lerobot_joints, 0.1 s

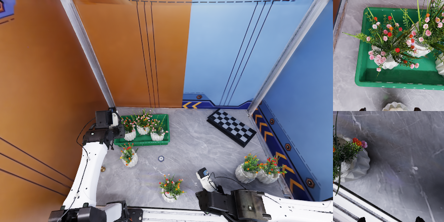R joints 84 64 53 -56 22 53, 90 -67 165, 43 31 -85, 45 -89 -10, 46. L joints 8 74 73 -48 0 0, 346 356 257, 65 9 -75, 14 -99 1, 43. Camera -65 74 852, 68 4 -73, 4 -100 -1
{"right_j1.pos": 83.9, "right_j2.pos": 63.9, "right_j3.pos": 53.1, "right_j4.pos": -55.7, "right_j5.pos": 22.5, "right_j6.pos": 53.2, "right_grip.pos": 48, "left_j1.pos": 8.0, "left_j2.pos": 73.9, "left_j3.pos": 73.5, "left_j4.pos": -48.3, "left_j5.pos": 0.1, "left_j6.pos": 0.0, "left_grip.pos": 45}

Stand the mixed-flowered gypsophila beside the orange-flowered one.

{"right_j1.pos": 85.7, "right_j2.pos": 71.5, "right_j3.pos": 54.4, "right_j4.pos": -46.0, "right_j5.pos": 23.0, "right_j6.pos": 48.4, "right_grip.pos": 48, "left_j1.pos": 8.0, "left_j2.pos": 73.9, "left_j3.pos": 73.5, "left_j4.pos": -48.3, "left_j5.pos": 0.1, "left_j6.pos": 0.0, "left_grip.pos": 46}
